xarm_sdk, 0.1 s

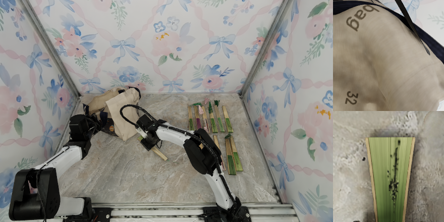R 348 52 24, 22 23 -95, 74 -68 0, 50. L 426 330 178, 94 10 -33, 25 47 85, 7. Camera -120 -40 889, 63 0 -78, -1 -100 0
right.set_servo_cartesian([347.7, 52.3, 23.6, 179.8, -18.8, 47.4])
right.set_gripper_position(463)
left.set_servo_cartesian([426.4, 330.5, 178.2, 111.2, 24.7, 105.4])
left.set_gripper_position(64)

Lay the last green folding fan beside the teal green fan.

right.set_servo_cartesian([346.7, 51.1, 16.6, 179.8, -18.8, 47.3])
right.set_gripper_position(458)
left.set_servo_cartesian([426.4, 330.4, 178.5, 111.2, 24.7, 105.4])
left.set_gripper_position(0)
